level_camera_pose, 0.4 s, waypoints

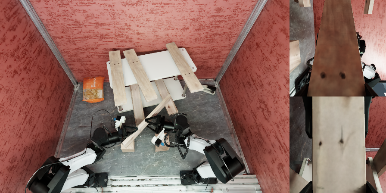R 3 791 353, -98 2 20, -2 -100 3, 63. L -60 791 303, 97 0 26, 0 -100 0, 65. Camera 1005, -1 83 56, 100 2 0
R501698338402502520498400503063 L485698326597500526500400500065

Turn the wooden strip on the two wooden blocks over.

R501697338402502520499400502093 L485698326597500526500400500047
